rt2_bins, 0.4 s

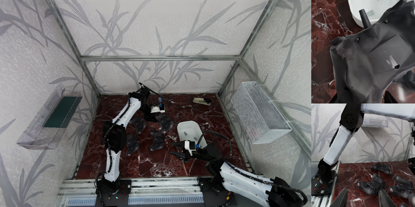R 144 -30 243, 18 98 9, 98 -19 4, 40. L 381 51 163, -8 -57 -82, -100 6 6, 53. Camera -82 64 912, 62 -2 -79, -2 -100 0

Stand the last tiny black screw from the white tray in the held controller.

0 128 128 129 128 128 128 146 161 122 108 128 130 159 221
